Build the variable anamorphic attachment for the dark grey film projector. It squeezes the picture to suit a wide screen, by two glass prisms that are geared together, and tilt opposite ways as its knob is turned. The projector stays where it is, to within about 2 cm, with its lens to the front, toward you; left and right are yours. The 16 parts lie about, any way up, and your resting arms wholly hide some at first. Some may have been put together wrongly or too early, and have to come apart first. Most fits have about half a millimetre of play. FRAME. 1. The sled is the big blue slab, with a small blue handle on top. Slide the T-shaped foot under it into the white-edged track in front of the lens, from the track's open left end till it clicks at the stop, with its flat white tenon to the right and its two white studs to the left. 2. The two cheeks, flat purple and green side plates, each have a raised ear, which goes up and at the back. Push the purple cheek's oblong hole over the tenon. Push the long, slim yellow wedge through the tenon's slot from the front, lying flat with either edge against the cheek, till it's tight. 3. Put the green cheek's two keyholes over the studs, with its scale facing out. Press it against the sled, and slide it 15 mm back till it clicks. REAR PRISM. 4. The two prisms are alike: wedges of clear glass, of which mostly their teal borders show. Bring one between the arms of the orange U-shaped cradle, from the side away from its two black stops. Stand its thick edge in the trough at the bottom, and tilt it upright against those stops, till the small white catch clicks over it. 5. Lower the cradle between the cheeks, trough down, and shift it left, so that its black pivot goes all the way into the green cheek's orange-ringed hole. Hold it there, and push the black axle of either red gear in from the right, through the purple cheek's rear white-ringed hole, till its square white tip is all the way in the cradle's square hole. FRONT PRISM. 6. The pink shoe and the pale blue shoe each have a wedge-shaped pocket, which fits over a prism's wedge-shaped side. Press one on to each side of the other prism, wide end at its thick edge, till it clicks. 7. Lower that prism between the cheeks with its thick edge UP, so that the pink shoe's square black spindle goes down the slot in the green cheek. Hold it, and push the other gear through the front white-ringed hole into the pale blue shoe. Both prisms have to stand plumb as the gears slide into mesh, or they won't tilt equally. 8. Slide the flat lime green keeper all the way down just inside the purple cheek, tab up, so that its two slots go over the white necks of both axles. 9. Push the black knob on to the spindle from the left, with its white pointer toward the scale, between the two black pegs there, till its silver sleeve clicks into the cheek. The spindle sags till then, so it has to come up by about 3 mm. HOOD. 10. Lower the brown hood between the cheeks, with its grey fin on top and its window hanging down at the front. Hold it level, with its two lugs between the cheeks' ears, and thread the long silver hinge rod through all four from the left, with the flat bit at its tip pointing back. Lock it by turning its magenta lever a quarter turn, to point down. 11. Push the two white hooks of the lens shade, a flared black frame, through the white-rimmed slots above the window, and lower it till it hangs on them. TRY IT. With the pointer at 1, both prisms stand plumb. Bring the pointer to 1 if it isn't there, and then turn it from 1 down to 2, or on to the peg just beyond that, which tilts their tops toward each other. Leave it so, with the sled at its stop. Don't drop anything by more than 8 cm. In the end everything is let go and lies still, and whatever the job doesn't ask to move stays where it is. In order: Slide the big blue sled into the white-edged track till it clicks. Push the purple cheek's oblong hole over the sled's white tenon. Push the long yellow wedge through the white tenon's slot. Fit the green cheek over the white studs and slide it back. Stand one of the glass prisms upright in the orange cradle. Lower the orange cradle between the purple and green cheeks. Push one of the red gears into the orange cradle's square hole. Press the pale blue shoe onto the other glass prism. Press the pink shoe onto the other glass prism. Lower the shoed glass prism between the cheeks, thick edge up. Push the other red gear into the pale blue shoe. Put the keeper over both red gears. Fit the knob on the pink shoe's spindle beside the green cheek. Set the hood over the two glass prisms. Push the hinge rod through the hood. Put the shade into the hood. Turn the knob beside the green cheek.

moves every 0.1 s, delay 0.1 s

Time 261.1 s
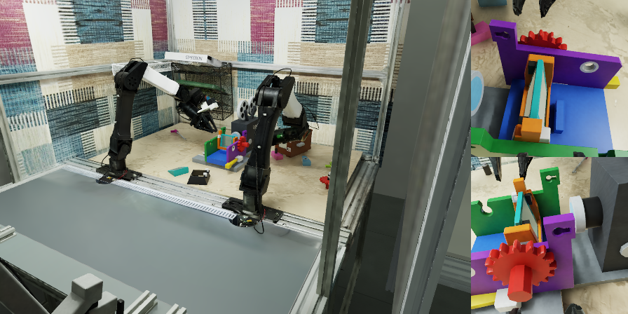C522 R524615586419534548556517581034 L479611598574551456457487411028

R517510497468509503540 L477499479492489524540
R518511497468510503540 L476501479493488524530
R517512497468511503520 L474503479493488525510
R518513498468512503510 L472506478493487525505
R518514497468512503500 L470510477493487526500
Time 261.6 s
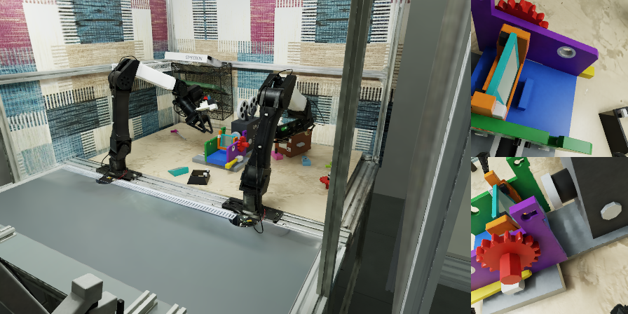C522 R531614586425548545564539566093 L473610590564564458472468409076

R518514498469513503500 L469512477494486526500
R518514498470513503500 L469512477495486526500
R518515498470514503500 L469513477497486526500
R519516498471515502500 L468515477498485526500
R519517498471516502500 L468517478499484526500
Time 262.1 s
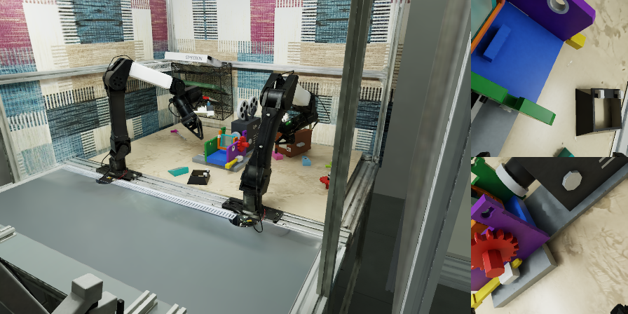C522 R539615588432561541573555541093 L465613581550577459496456410076

R519517498471516501500 L467519479500484526500
R520517499472517501500 L468520480502483525500
R520517500473517500500 L468522481504482524500
R521517499474518500500 L467522483506481523500
R521517499474519500500 L468522485508480522500
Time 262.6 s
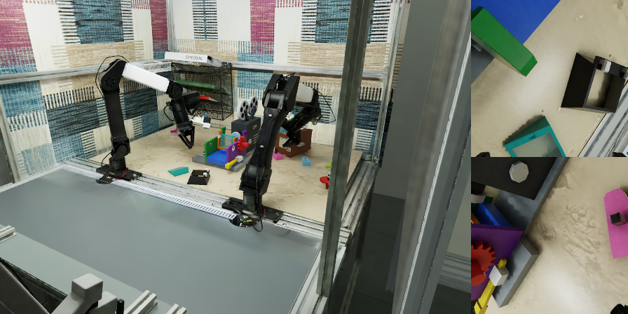C522 R546617589441572536579560509093 L456621570532588464522456413076

R521517498475519500500 L468522489510479521500
R521517497475520499500 L468522491511478520500
R522517497476520499500 L468521495513477517500
R522517497477521499500 L468521497515477515500
R523517497478521498500 L477513503513482510500
